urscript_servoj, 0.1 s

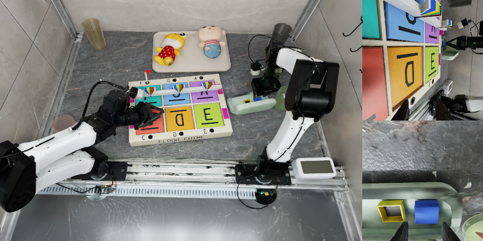R joints -4 107 73 -55 0 -21, 339 -333 48, 0 0 -100, 27 -96 0, 39. L joints -32 52 15 5 27 -63, 195 89 120, 38 -79 -48, 6 -49 87, 28. Camera -197 -1 840, 45 1 -89, 2 -100 1
servoj([-0.0776, 1.8712, 1.2694, -0.9628, -0.0034, -0.3627]) # right
rq_move(148) # right
servoj([-0.5670, 0.9036, 0.2567, 0.0795, 0.4720, -1.1001]) # left
rq_move(179) # left

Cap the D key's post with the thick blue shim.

servoj([-0.0814, 1.8677, 1.2606, -0.9595, -0.0015, -0.3587]) # right
rq_move(147) # right
servoj([-0.5681, 0.9099, 0.2574, 0.0771, 0.4748, -1.0960]) # left
rq_move(180) # left
